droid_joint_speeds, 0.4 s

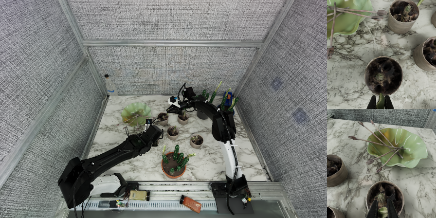R joints 22 138 118 -38 -60 -58, 461 32 140, -7 90 -43, 99 10 6, 11. L joints -46 69 45 -33 -26 -36, 260 145 137, 65 -5 -76, -4 -100 3, 11. Camera -134 70 876, 64 0 -77, 0 -100 1

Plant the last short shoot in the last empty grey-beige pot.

[0.00, -0.04, -0.08, 0.03, 0.00, 0.03, 0.94, 0.00, 0.01, 0.01, -0.02, 0.00, -0.01, 0.92]
